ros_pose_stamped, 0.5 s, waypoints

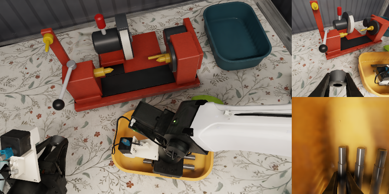R 191 -37 20, -2 22 -98, 93 -36 -10, 16. L 241 168 186, 86 -35 -37, -38 -93 0, 28. Camera 61 -12 625, 48 -4 -88, -22 -97 -8
right_pose: {position: {x: 0.1909, y: -0.0367, z: 0.0198}, orientation: {x: -0.822, y: -0.558, z: -0.056, w: 0.097}}
right_gripper: {position: 0.0164}
left_pose: {position: {x: 0.2405, y: 0.1677, z: 0.1858}, orientation: {x: 0.812, y: -0.160, z: 0.552, w: 0.107}}
left_gripper: {position: 0.0281}

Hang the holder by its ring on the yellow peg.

right_pose: {position: {x: 0.1922, y: -0.0361, z: 0.0560}, orientation: {x: -0.830, y: -0.546, z: -0.064, w: 0.093}}
right_gripper: {position: 0.0217}
left_pose: {position: {x: 0.2492, y: 0.1678, z: 0.1915}, orientation: {x: 0.815, y: -0.153, z: 0.549, w: 0.103}}
left_gripper: {position: 0.0149}
